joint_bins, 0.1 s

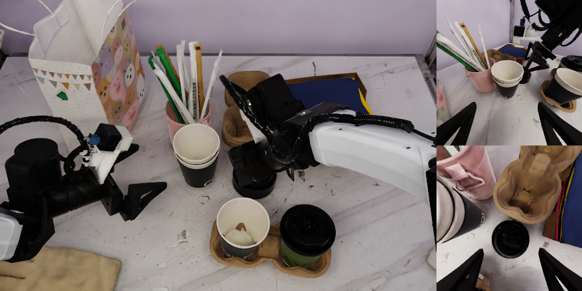R joints 31 97 63 -28 3 6, 346 -97 89, 44 20 -87, 43 -91 0, 87. L joints -16 81 19 41 36 12, 299 108 132, 56 -78 -27, -81 -58 2, 93. Camera -104 -30 722, 61 2 -79, 2 -100 -1

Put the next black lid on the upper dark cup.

128 130 127 131 128 128 234 128 128 128 128 128 128 255
